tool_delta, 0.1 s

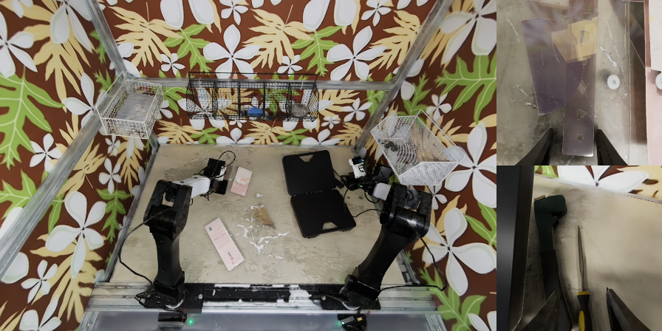R 485 829 602, -26 58 77, 95 -1 32, 46. L -128 867 562, 12 87 47, 97 1 -25, 43. Camera 882, 1 78 63, 100 -1 0

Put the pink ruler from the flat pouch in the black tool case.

R500500500500500500501 L493502505500500500499
